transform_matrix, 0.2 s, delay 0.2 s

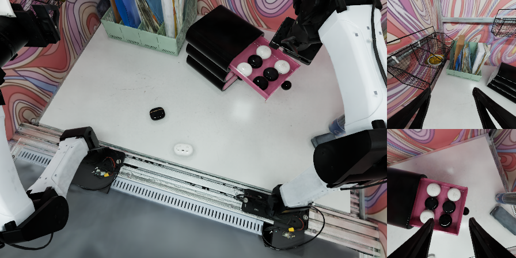R 379 -205 258, 48 -10 -87, -28 -96 -5, 59. L 198 362 387, 93 23 -27, 24 -97 0, 72. Camera -96 -66 696, 38 10 -92, 28 -96 0
right matrix: 0.834 -0.280 0.475 0.379 -0.267 -0.959 -0.096 -0.205 0.483 -0.047 -0.874 0.258; gripper: 0.059
left matrix: 0.265 0.242 0.933 0.198 0.069 -0.970 0.232 0.362 0.962 0.003 -0.273 0.387; gripper: 0.072

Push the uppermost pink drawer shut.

right matrix: 0.811 0.149 0.565 0.369 0.056 -0.982 0.179 -0.224 0.582 -0.113 -0.805 0.264
left matrix: 0.266 0.244 0.933 0.198 0.070 -0.970 0.233 0.362 0.961 0.004 -0.275 0.387
